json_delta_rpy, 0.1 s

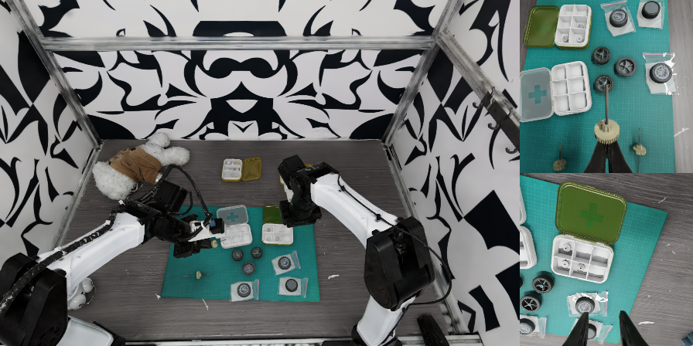R 319 -154 120, 11 4 -99, 18 -98 -2, 26. L 258 89 111, 7 -58 -81, -100 -2 -6, 1. Camera -109 -33 892, 62 -3 -79, -2 -100 2

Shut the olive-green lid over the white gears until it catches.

{"right": {"position": {"x": 12.4, "y": -2.4, "z": -10.8}, "rotation": {"roll": -0.3, "pitch": 0.9, "yaw": -2.2}}, "left": {"position": {"x": 2.6, "y": 3.9, "z": -7.3}, "rotation": {"roll": 4.6, "pitch": 0.1, "yaw": -0.4}, "grip": 0.00}}
